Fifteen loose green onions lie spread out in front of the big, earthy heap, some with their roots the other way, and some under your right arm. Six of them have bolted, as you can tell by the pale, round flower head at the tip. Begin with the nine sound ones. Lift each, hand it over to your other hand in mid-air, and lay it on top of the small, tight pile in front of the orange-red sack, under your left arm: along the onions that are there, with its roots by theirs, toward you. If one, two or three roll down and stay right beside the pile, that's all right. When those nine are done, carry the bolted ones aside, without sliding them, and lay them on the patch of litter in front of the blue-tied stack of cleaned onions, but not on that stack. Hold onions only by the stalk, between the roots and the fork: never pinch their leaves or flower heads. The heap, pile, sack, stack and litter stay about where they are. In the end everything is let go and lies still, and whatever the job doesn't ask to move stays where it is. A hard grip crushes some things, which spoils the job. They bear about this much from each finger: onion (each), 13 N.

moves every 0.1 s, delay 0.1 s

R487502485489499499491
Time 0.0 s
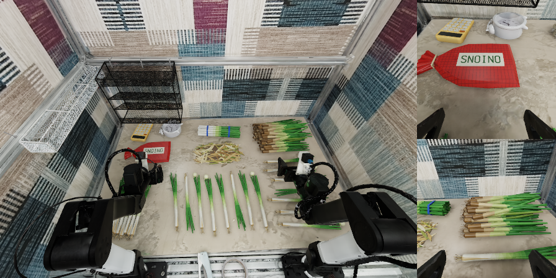C550 R583669363495513599600504504094 L426683363497552586600500503094

R473504470478499498491
R458506453466499497484
R455521443453500495489
R459545437440503492483
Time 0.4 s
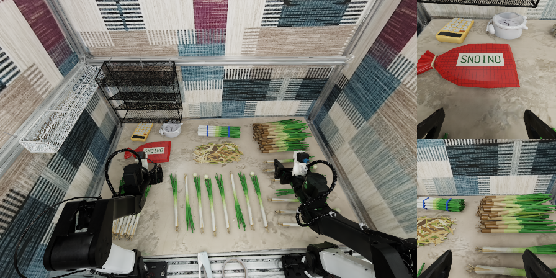C550 R571661356489522597599505510078 L426683363497552586600500503094

R459555425433505489488
R458553414432505488482
R460547409433506486488
R470544414438508485485
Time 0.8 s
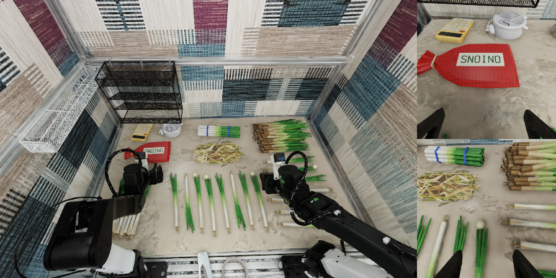C550 R551670341484567573599507515055 L426683363497552586600500503094

R482541421445509485491
R493532434456510487489
R492522445464508491493
R494509462477506495500
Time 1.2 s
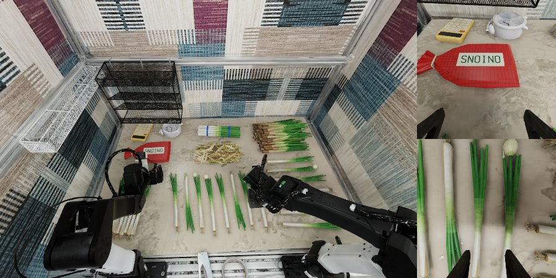C550 R540682321496596529599501510039 L426683363497552586600500503094

R499501477486504498500
R503497487493503498500
R503496492496502499500
R502496495498502499500
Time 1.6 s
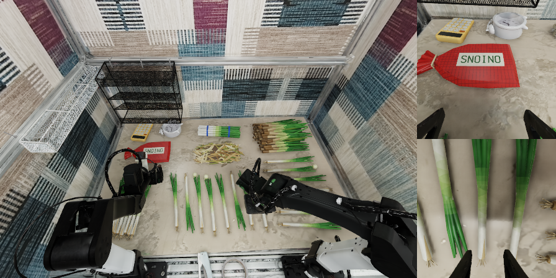C550 R538684314499599515600500507037 L426683363497552586600500503094

R501496496
R501496498
R500497498
R500498499
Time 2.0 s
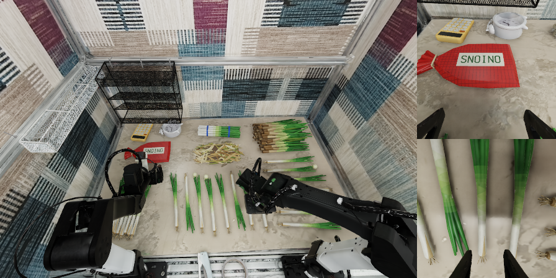C550 R538683314500599514600500505037 L426683363497552586600500503094

hold
hold
hold
hold
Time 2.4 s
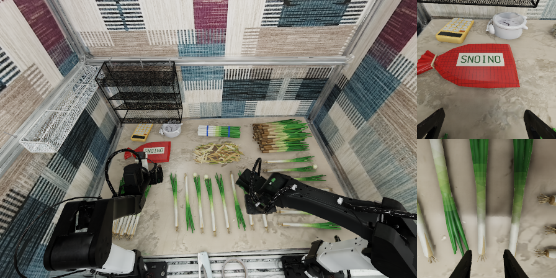C550 R539683313500599514600499505037 L426683363497552586600500503094

R497507499
R494514498
R492525497
R493537496
R497541497
R498537500
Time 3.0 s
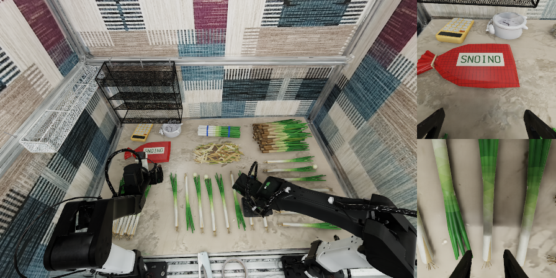C550 R536689312500599513600499506037 L426683363497552586600500503094

R498527504
R498521504
R500515503
R502512501
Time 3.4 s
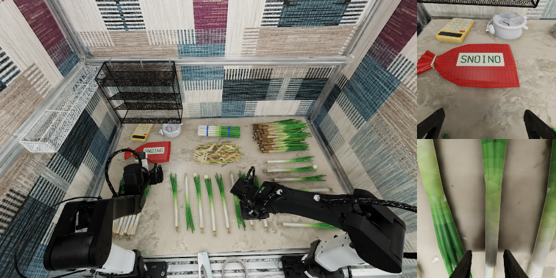C550 R535695312500599514600500506037 L426683363497552586600500503094

R504509500
R505509499
R506509498
R506509498
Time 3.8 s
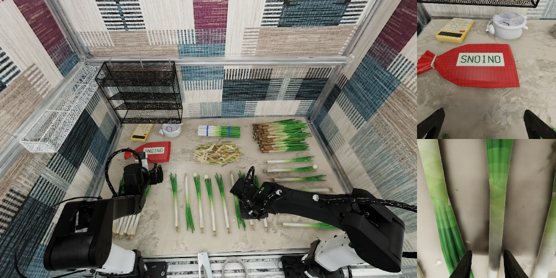C550 R534696313498599515600501506037 L426683363497552586600500503094

R506508498
R504505500
R502502501
R502502501
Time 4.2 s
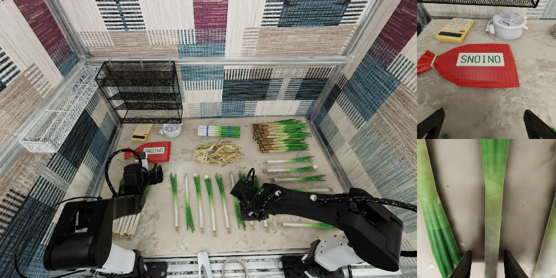C550 R535698312500599513600500506037 L426684363497552586600500503094

R502502501
R502502501
R501502501
R501502501
R501501501
R502502501
R502502501
R502502501
R502502501500501500486
R503502501500501499486
R503502500500501499482
R503502499499500499488
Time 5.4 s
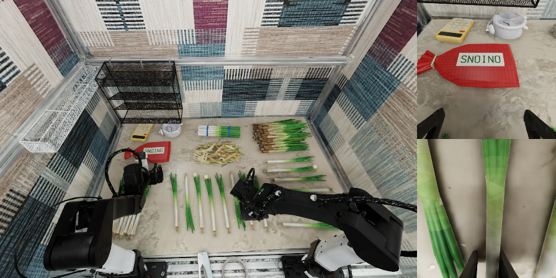C550 R535698312499599514600500506021 L426684363497552586600500503094

R503502499499500499494
R504502498
R503502498
R503502498
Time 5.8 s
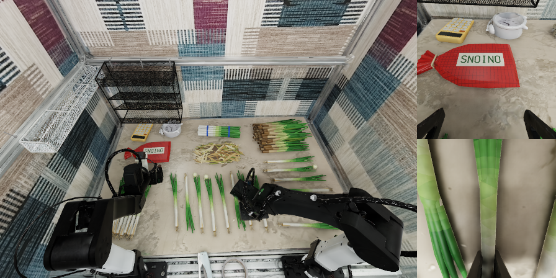C550 R535698313499599514600500505013 L426684363497552586600500503094

R503502498
R503502498
R503502499
R503502499
R503502498
R503502499
R503502498
R503502498
R503502498
R502491498 L512492495
R501481498 L523485490499500498500
R498464498499501505500 L536477484492501487483
R493448499500501511500 L539473480485501475483
R483435503501501525500 L540478478478503467475
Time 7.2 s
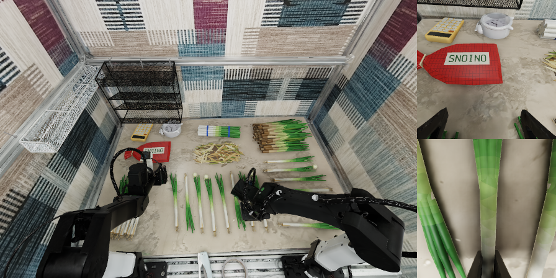C550 R537695311501599512600499505013 L434679360503554584600496500082

R475430504501501536500 L545484476473506462484
R465437505500500543500 L552494469470510459476
R455443505499498546500 L556497465468513458484
R442455508500496548500 L559493464471517458479
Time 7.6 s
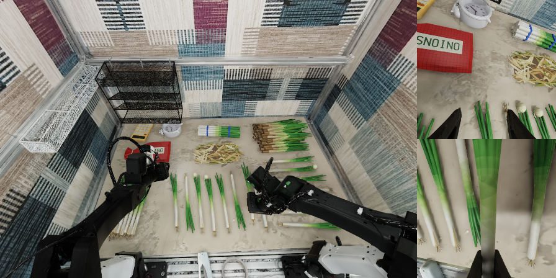C550 R533679313472595513596528498013 L446672355526566571593463499050

R434463511501496550500 L561488467474519458487
R428468515503497552500 L562488468476522458493
R424467520505499555500 L561488468477524458500
R423464525507500556500 L561485469480526457500
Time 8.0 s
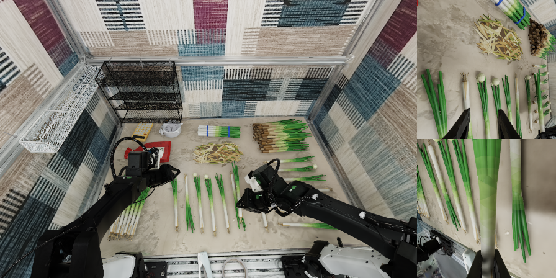C550 R520677314438578510578562493013 L462672346561564546572431500034

R423459527508500557500 L561480471484527457500
R427450528511500556500 L560477473490522466500
R430444526513500555500 L557475475496516475500
R444443518514498545500 L539479482499509484500
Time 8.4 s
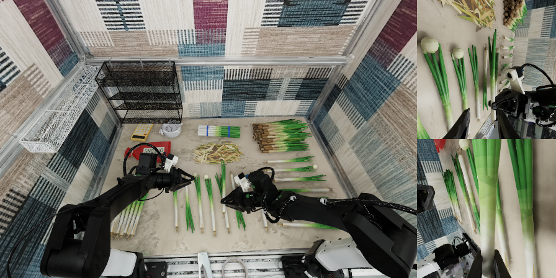C550 R506682320416553514551585486013 L479671338587544520545411502033

R459444511513497536500 L520482492500504489500
R472443507513497528500 L506482501502501493500
R482445504513497521500 L502485501503501495500
R486455501512496516500 L501488499502501496500
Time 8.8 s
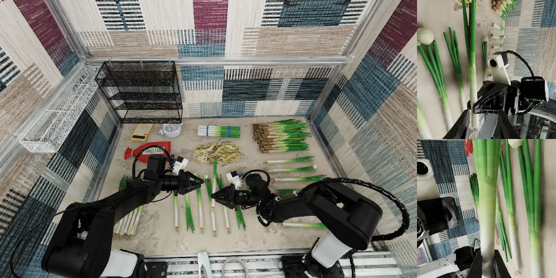C550 R497678324407532518530595488013 L487669334592537514537407502033

R488464499510496512500 L501488499502501496500
R489468498509496510500 L500491498502501497500
R491473498508496509500 L500495499
R493477500506497507500 L499499499
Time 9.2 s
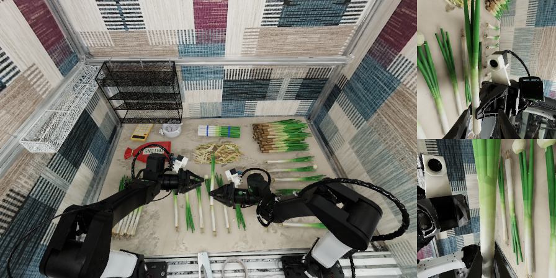C550 R495673324405525517524597493013 L487666334593534515534406500033

R495481502505499505500
R496486503504500503500
R498491502503500502500
R499497502
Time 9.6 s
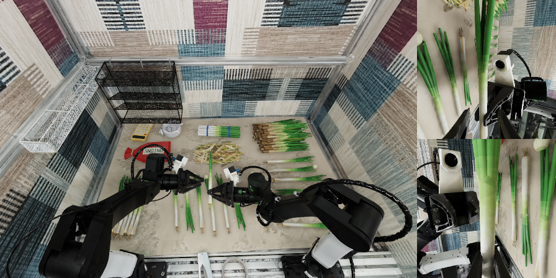C550 R494668324403519516519598498013 L487665334593533514534406500033

hold
R501502501
R501502501
R501503501
R500502501
R500502501
R501502500
R501503500
R501504500
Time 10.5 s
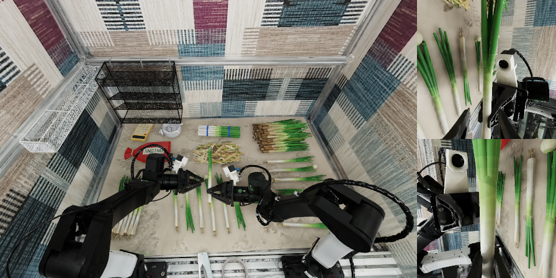C550 R493667324403518516518598499013 L487666334593533514534406500033

R501503500
R501503500 L506503502501501501500
R501503500 L511505505503501501500
R501502500 L520509507503501501500
R501502500 L528512510
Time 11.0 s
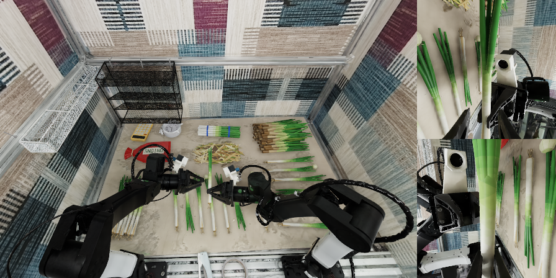C550 R493668324403518516518598499013 L488666334593534514534406499033

L526511510
L520508511
L511503511502497500500
L507502510502497500500
